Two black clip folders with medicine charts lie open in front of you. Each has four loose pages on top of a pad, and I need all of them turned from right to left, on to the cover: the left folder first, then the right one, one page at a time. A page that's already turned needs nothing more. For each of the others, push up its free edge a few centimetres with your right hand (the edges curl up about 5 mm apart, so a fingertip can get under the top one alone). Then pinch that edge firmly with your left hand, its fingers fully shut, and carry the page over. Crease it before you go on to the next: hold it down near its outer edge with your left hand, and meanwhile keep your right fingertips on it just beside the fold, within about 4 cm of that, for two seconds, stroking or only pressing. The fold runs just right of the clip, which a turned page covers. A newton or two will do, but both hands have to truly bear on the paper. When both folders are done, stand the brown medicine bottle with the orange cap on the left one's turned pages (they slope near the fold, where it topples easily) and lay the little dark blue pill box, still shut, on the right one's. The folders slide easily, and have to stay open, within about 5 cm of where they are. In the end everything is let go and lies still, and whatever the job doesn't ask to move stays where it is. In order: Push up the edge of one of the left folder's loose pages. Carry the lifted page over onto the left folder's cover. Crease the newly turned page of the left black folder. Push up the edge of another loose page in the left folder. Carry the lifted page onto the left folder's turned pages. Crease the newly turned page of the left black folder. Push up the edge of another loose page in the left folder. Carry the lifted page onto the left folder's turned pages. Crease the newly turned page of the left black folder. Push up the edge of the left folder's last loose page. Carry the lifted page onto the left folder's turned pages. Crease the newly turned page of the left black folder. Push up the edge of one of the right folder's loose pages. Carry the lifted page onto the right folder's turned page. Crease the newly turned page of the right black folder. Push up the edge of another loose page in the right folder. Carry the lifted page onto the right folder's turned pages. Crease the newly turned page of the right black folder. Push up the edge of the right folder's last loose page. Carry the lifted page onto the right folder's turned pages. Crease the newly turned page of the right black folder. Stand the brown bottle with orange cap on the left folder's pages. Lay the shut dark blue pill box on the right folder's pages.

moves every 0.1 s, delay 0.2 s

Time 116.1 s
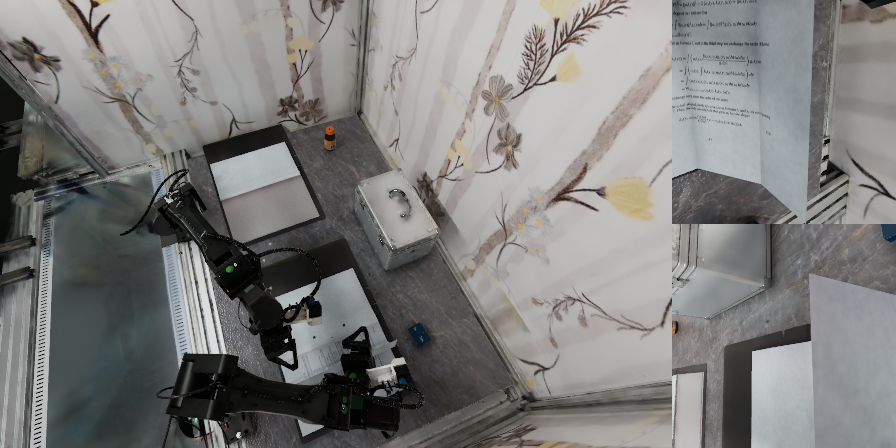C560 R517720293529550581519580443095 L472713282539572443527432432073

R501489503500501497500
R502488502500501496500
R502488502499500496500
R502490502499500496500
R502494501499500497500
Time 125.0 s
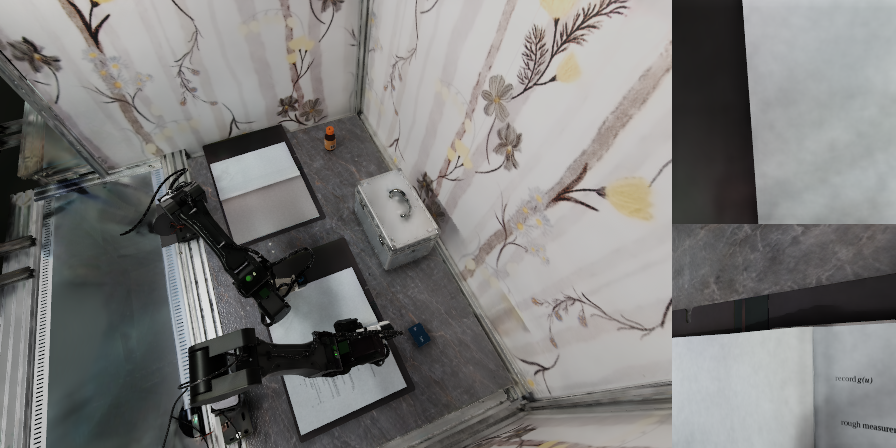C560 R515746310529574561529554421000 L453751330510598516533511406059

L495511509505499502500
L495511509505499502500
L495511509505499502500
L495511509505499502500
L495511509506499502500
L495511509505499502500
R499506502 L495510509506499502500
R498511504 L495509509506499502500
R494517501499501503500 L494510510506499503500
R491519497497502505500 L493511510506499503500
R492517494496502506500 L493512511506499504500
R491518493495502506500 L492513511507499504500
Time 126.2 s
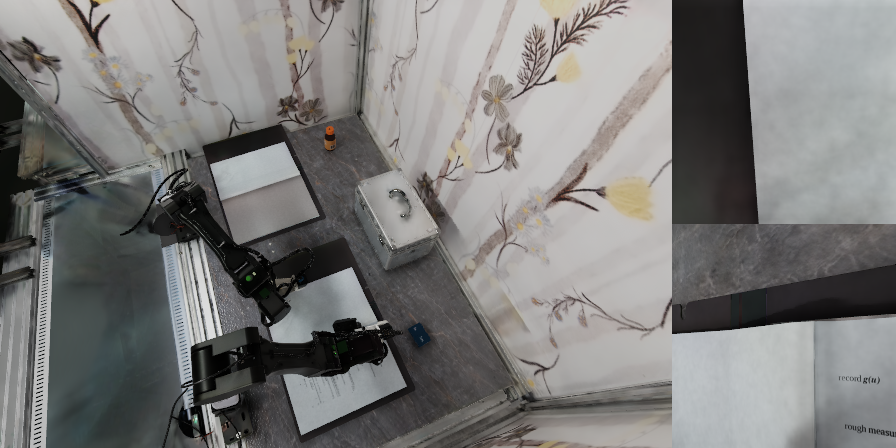C560 R514748311529573562529554421000 L453751330510598516533511406059

R490518493495502507500 L492514511507499504500
R489519493495502507500 L491515512507499504500
R488520492495502508500 L491516512507499505500
R488521492494502508500 L490517512507499505500
R487522491494502508500 L490518512507499505500
R486523491494502509500 L489518513508499506500
R485523490493502509500 L489519513508499506500
R485524490493502509500 L488520513508499506500
R484525490493502510500 L488521514508499506500
R483526489493502510500 L487522514508499507500
R484525489493502510500 L488521514508499506500
R485524490493502510500 L488520513508499506500
R485523491494502509500 L489519513508499506500
R486522491494502509500 L489518513508499506500
R487522491494502508500 L490517512507499505500
R488521492494502508500 L490516512507499505500
R488520492495502508500 L491515512507499505500
R489519493495502507500 L491515511507499504500
R490518493495501507500 L492514511507499504500
R490517494495501506500 L492513511506499504500
R491516494496501506500 L493512511506499503500
R492515495496501506500 L493511510506499503500
R499504500499500501500 L499501507504499500500
R507493505502499496500 L504490503502499496500
R509485497503500496514 L502479506503499498500
R510479489504501496510 L499467509504499499500
R511472474507502497526 L500450502500499498500
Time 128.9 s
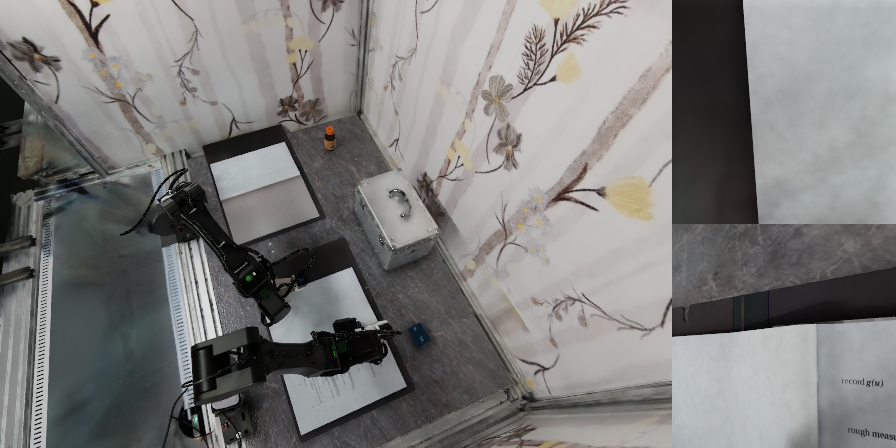C560 R514748311529573562530555422003 L453751331511598516533512406059

R514467458507505496518 L500439494496499497500
R515467450509505495537 L505439479488499495500
R512467453511503494527 L508442466482499493500
R510470456513501494539 L509451456477499492507
R509471457513500493526 L510458450474499492507
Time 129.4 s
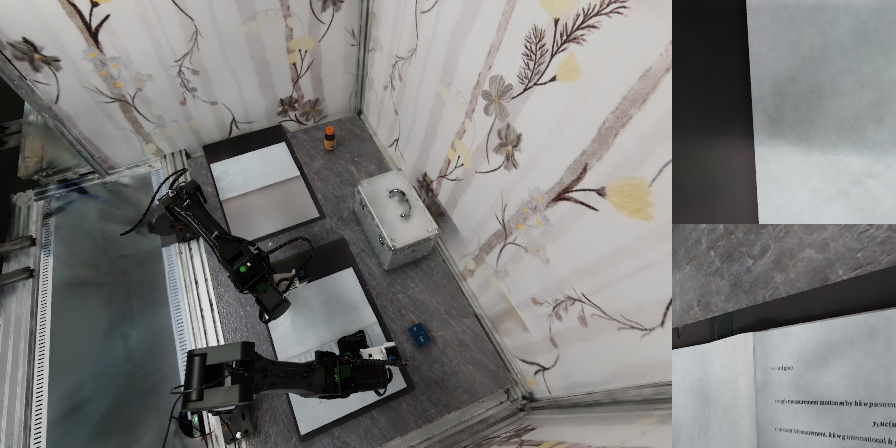C560 R518742294536567565521562424055 L457735326516598510534504406059

R511473457512499493528 L512463445472500491506
R512478457511498494515 L514463438470500489500
R511490463509497496508 L516461434468501488505
R509500469506495497500 L517458432467501488500
R505505479504494498500 L518457431466501487505
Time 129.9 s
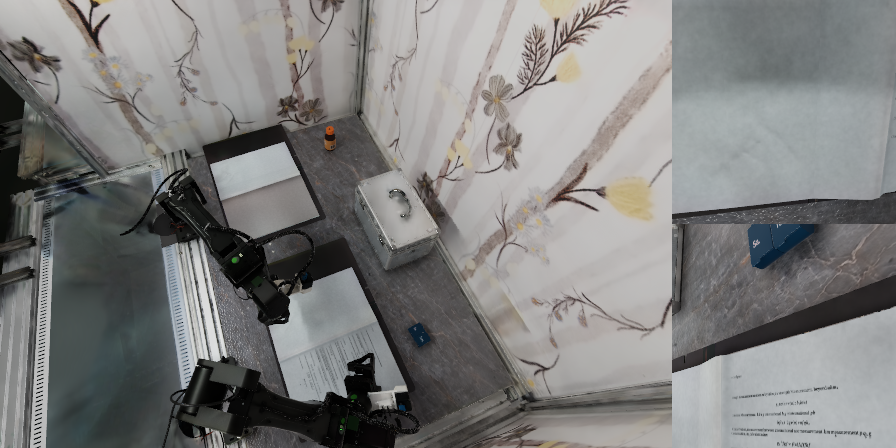C560 R524736273545557569519569430095 L462727311525596485535476409069

R505507485503495497500 L519456431465501487500
R502507492503496497500 L515462437469502489500
R501508497503497497500 L512467444472502490500
R502505500503497497500 L508475455478502493500
R503502500503498496500 L505481463482502494500
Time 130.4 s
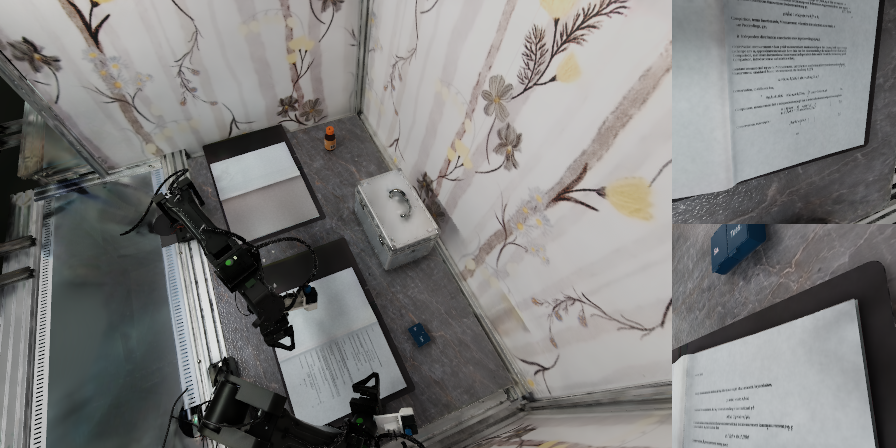C560 R525742267542556571520570432095 L469717292537582456531444423073

R502499500503498497500 L502487473487503496500
R501497500502498497500 L499491479491503498500
R500497500502498498500 L497492483493503499500
R500497500503499498500 L497492485494503499500
R500497500503499499500 L497491486494502498500
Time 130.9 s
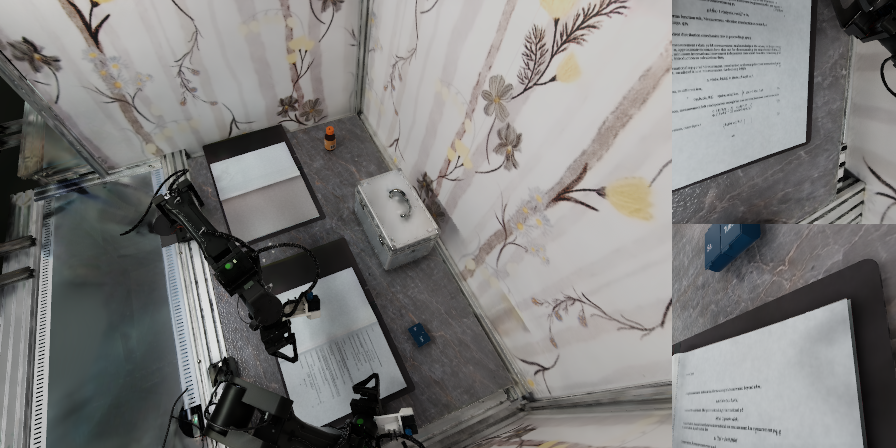C560 R526743267542556571522570432095 L471715286540575447529435429073

R500497500503499499500 L497490486494502498500
R500497500 L497491488495502499500
R500497500 L497494492497502499500
R501498500 L499496496
R502498500 L501497499
